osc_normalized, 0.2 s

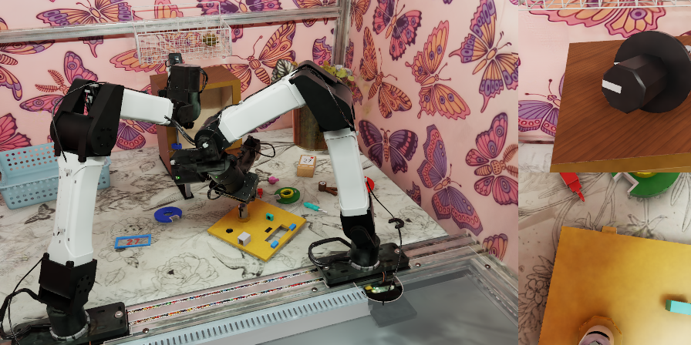R 223 -99 101, 46 -42 -78, -72 -70 -4, 40. L 497 14 266, 98 5 -17, 4 -100 -3, 13. Camera -685 148 715, 82 -26 -51, -30 -95 0

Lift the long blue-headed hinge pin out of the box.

[0.004, 0.020, -0.020, -0.011, 0.002, -0.013, 0.14, 0.000, 0.000, 0.000, 0.008, 0.013, -0.034, 0.83]
